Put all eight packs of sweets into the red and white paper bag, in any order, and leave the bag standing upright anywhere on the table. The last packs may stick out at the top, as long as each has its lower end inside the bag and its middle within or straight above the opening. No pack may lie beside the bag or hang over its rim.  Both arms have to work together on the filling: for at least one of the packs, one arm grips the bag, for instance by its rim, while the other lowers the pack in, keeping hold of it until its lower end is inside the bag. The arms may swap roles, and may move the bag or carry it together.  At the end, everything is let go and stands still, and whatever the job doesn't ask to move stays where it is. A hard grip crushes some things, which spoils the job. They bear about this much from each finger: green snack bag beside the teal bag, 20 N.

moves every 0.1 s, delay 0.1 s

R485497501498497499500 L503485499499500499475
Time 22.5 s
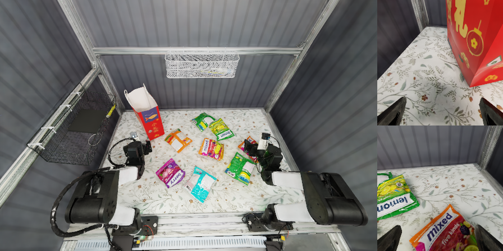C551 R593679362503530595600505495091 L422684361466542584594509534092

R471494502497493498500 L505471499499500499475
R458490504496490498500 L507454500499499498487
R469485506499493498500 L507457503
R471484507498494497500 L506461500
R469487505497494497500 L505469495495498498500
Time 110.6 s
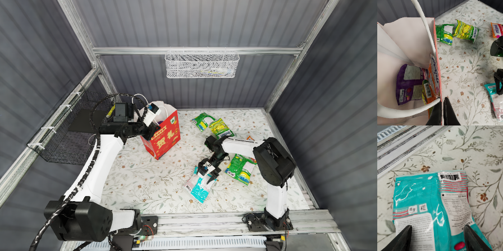C551 R516697312448569450429498571063 L462640356552565556574498433002

R499515497497500498500
R499513497497500498500
R499512497497499498500
R499512497497499498500
R500512497497499498500
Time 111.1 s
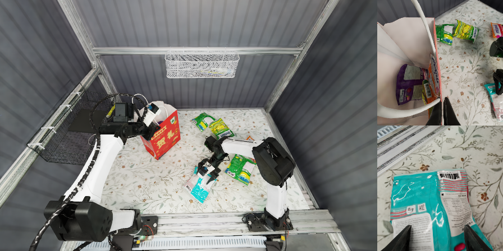C551 R516698312448569450429498571063 L462640356552565556574498433002

R499510498498500498500
R499504500
hold
hold
hold
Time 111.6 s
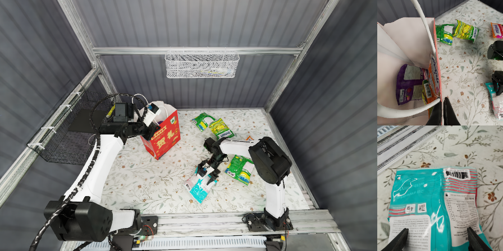C551 R516701311449569448429501570063 L462640356552565556574498433002

hold
R500501501500500500495
R500500500500500500495
R500500500500500500492
R500500501500500500492
R500499501500500500492
R500499500500500500492
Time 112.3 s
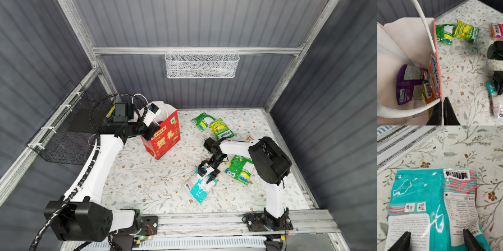C551 R516701311449569448429501570052 L462640356552565556574499433002

R500499500500500500492
R500499500500500500492
R500500500500500500492
R500499500500500500495
R500499500500500500495
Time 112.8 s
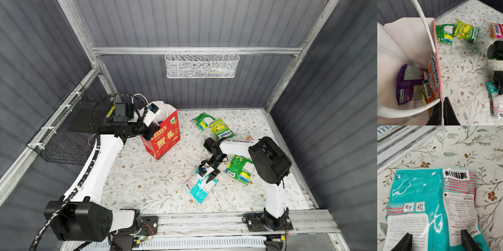C551 R516701311449569448429501570048 L462640356552565556574499433002

R500499500500500500506
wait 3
R500492500
R500484500
R500470500
R499457499
R499445499500507500500
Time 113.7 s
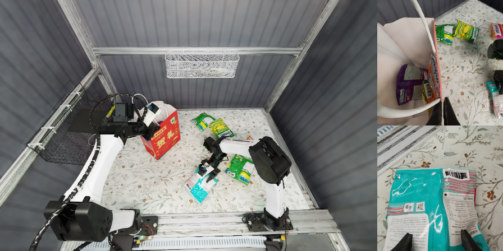C551 R516699312451570448429503570048 L462640356552565556574499433002

R500438499500513499500
R501444497500515498500
R507449500499517496500 L511501491504500505499
R513454504498519495500 L522503481509500510499
R514461505498517496500 L524503478510500510499
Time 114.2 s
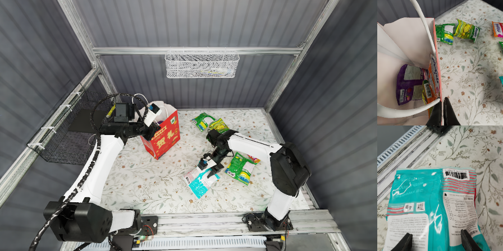C551 R517682312447573456439504579048 L464640355550565557574503433002

R519461509499518496500 L524505477510498511499
R525460514500519496500 L520508483511495512498
R525463514500518497500 L514510489512494512499
R527462514501518497500 L515512489513494512498
R529462514501518497500 L514514489513493513499
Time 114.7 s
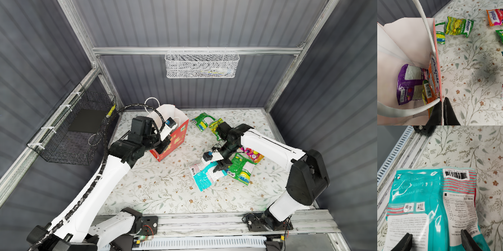C551 R525670316445577467458510590048 L477642342545564563568522430002

R527465512501516497500 L513514491513492513499
R529464513502517497500 L513517491513492513499
R530463512502517497500 L512520491514491514499
R528465511502516498500 L509520493513491514499
R530464512502517497500 L508523492514490514499
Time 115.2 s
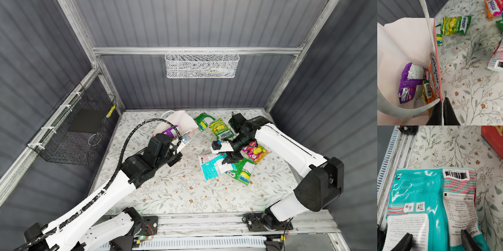C551 R536660323445581478479512597048 L488647333538559572561543433002

R530464511502517497500 L508526492514490515499
R528466510502516497500 L506526493514489515499
R527465509503517497500 L505529493515489516499
R526464508503518496500 L506533494516489517499
R522468506503516497500 L502531496514489515498
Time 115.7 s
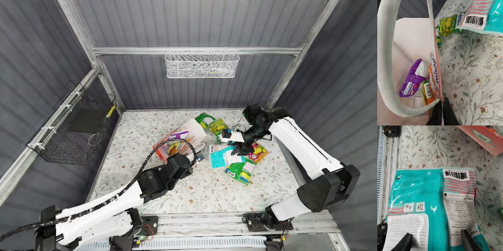C551 R546650329447584490501512599048 L497654325531551580552561441002

R515469504503517496500 L501534496515489516498
R509471501503518496500 L501537494516489517498
R506474501503517497500 L498536495515489516498
R496474498504519496500 L492526499511490513498
R486474495504521495500 L485515504507490508498
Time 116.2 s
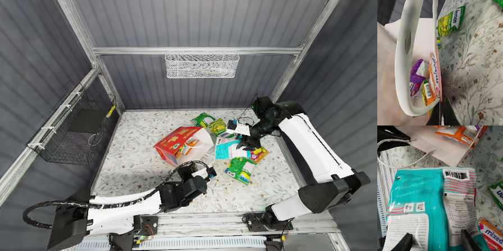C551 R552642331453588500523512597048 L505665319524542588542577452002

R472475491505523495500 L483510506504490506498
R466477491506526496500 L482511506504491506498
R473480496507523498500 L482512506503491507498
R472481501508524498500 L482512505503491507498
R471480504509524499500 L483512504503492508498
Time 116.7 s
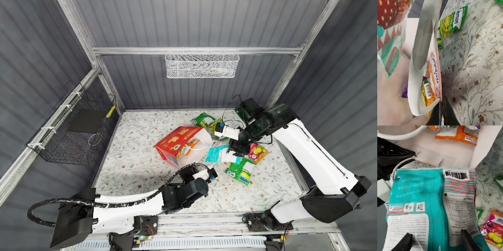C551 R540639323465594506542510590048 L505665320522539589543578455002

R468481504509523500500 L483511503502493507498
R475486507507518501500 L484510502501494507498
R480490510506517501500 L488506502501496505498
R483491510506515501500 L492503501500497504498
R481489506506513502500 L495502501500499503498
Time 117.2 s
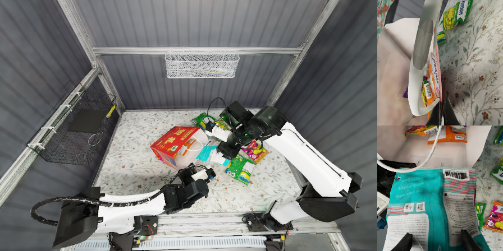C551 R531636321473595515559504581048 L502667321516538591543581459002

R483489505506511502500 L497501501
R486489506506510503500
R488490507506508503500
R488490507505507503500
R488490507505507503500
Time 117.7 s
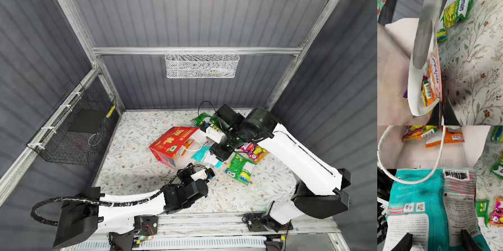C551 R526635319477596518566501575048 L501668321514538591542581459002

R487490506505506503500
R490491506505505503500
R492491507506504503500
R494491508506503503500
R495491508506502504500
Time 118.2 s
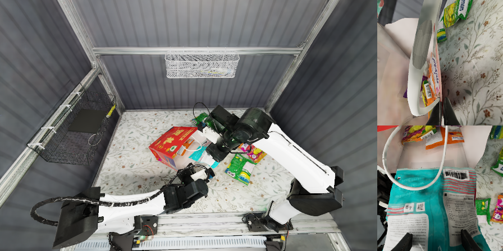C551 R523635318480596519570500572048 L501668321514538591542581459002

R494491509506502504500
R494491509505502504500
R494491508505501505500
R494493507504500504500
R496496505503500503500
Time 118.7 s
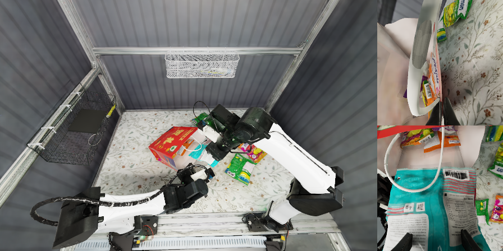C551 R523634320479595522571499571048 L501668321514538591541582459002

R498497502 L501498500
hold
hold
hold
R502500498
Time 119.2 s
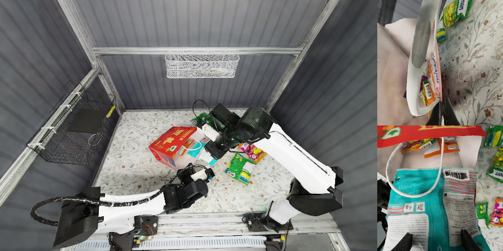C551 R521633321477594524571499571048 L501668321514538591541582459002

R502500498
R502500499
R502500499
R502499498
R501499499
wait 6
R490511497
R480522495499501500500
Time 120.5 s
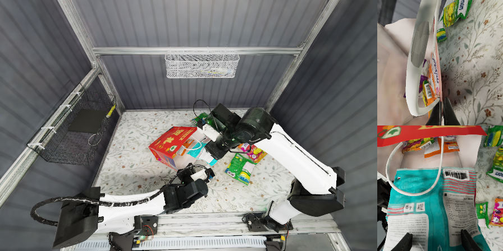C551 R522633321477594524571499571048 L501668321514538591541582459002

R481521496
R475521502
R470522510501504502500
R472522510501503501500
R468527515
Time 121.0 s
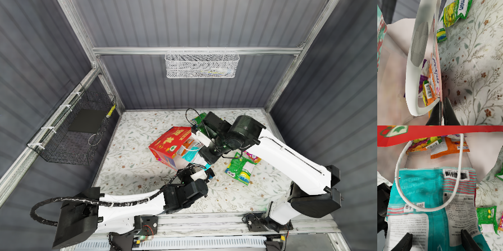C551 R515639319476594524571500571048 L501668321514538591541582459002

R465529519
R467526520
R464525522
R464521523
R470514520502501502500
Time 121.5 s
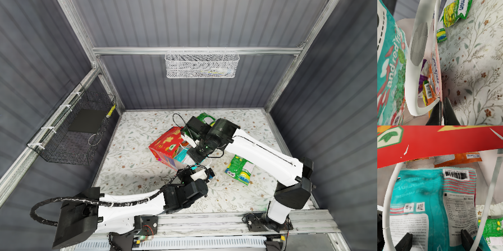C551 R504650324478595522571500570048 L501668321514538591541582459002

R472515519
R475515517
R475515517
R481513513
R484512512
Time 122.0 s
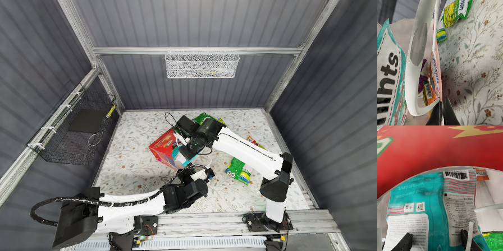C551 R496654330477594523571500570048 L501668321514538591541582460002

R486510511
R485510511
R487512510
R488513510
R488512510
